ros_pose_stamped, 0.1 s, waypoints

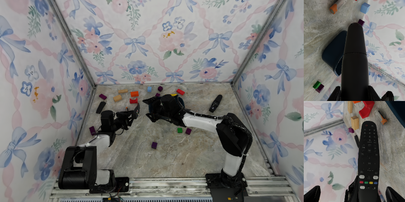R 372 100 173, 50 77 -40, -47 -15 -87, 83. L 355 190 133, 71 -62 -34, 51 12 85, 37. Camera -118 68 882, 61 0 -80, -3 -100 -2
right_pose: {position: {x: 0.3717, y: 0.1001, z: 0.1733}, orientation: {x: -0.757, y: 0.359, z: -0.070, w: 0.542}}
right_gripper: {position: 0.0828}
left_pose: {position: {x: 0.3555, y: 0.1899, z: 0.1331}, orientation: {x: 0.654, y: 0.492, z: 0.116, w: 0.563}}
left_gripper: {position: 0.0367}

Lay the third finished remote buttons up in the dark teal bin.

right_pose: {position: {x: 0.3722, y: 0.1002, z: 0.1755}, orientation: {x: -0.755, y: 0.354, z: -0.075, w: 0.547}}
right_gripper: {position: 0.0837}
left_pose: {position: {x: 0.3579, y: 0.1815, z: 0.1648}, orientation: {x: 0.644, y: 0.455, z: 0.103, w: 0.606}}
left_gripper: {position: 0.0000}
